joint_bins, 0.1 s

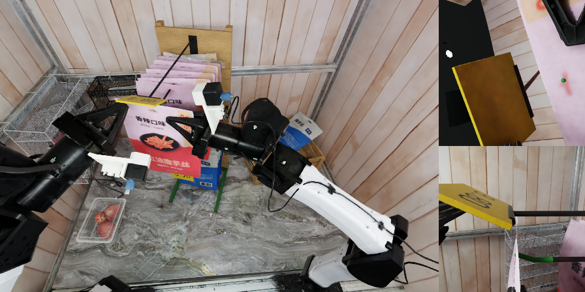R joints 49 84 98 -1 -21 4, 247 65 560, 33 92 20, 94 -33 0, 3. L joints -31 60 100 -28 7 112, 221 147 617, 77 -60 22, 41 19 -89, 2. Camera -94 -9 858, 66 -4 -75, -8 -100 -1

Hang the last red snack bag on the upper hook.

126 128 128 129 128 128 0 128 128 128 128 128 128 5
